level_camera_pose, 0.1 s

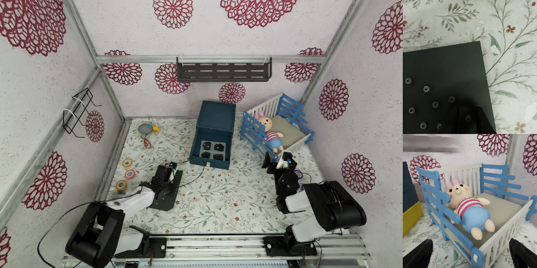R 368 739 478, 14 4 99, 99 1 -14, 94. L -147 859 381, 16 86 49, 94 1 -34, 21. Camera 882, 0 77 64, 100 0 0
R592685369514504599599501486094 L463715345516586549594501466021

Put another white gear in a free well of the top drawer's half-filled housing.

L463716344517586548594500466022
